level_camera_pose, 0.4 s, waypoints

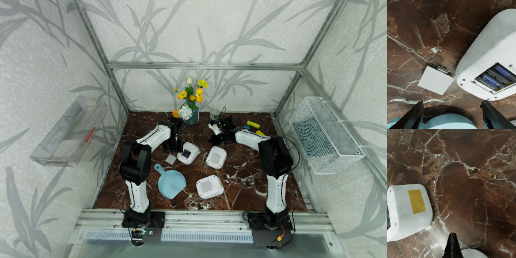R 103 828 563, -58 76 29, 77 39 51, 0. L -114 815 476, 5 100 5, 100 -5 2, 70. Camera 892, 0 78 62, 100 0 0
R526707391442576529577539551000 L472704369505600505600495502070

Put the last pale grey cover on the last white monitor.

R524701393438570534574539555000 L466713368498600497587500450071
